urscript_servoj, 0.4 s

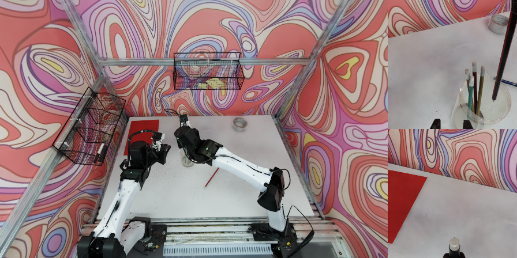R joints 57 117 115 -32 35 19, 388 114 293, 86 25 -44, 29 -96 3, 6. L joints -5 62 44 -9 26 6, 343 202 228, 77 -50 -41, -49 -86 12, 16. Camera -84 69 904, 62 0 -78, -1 -100 -1
servoj([0.9910, 2.0442, 2.0151, -0.5533, 0.6188, 0.3333]) # right
rq_move(239) # right
servoj([-0.0948, 1.0829, 0.7666, -0.1526, 0.4503, 0.1040]) # left
rq_move(211) # left

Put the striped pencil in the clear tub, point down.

servoj([0.9866, 1.9863, 1.7002, -0.2551, 0.6028, 0.3238]) # right
rq_move(255) # right
rq_move(213) # left
